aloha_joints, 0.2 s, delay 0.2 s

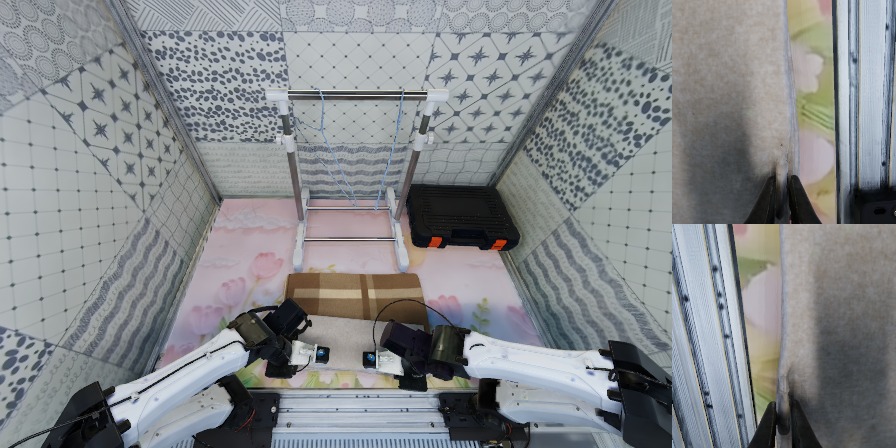R joints 65 71 37 -45 -5 -20, 77 -98 47, -2 21 -98, 100 -8 -3, 9. L joints -43 59 30 -52 11 52, 100 168 46, -6 -26 -97, -100 8 4, 9. Camera -42 61 799, 63 0 -78, 0 -100 0
[-0.747, 1.033, 0.529, -0.913, 0.190, 0.899, 0.10, 1.135, 1.246, 0.647, -0.781, -0.086, -0.346, 0.10]

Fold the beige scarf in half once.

[-0.747, 1.028, 0.543, -0.921, 0.157, 0.886, 0.00, 1.140, 1.229, 0.646, -0.756, -0.069, -0.346, 0.00]
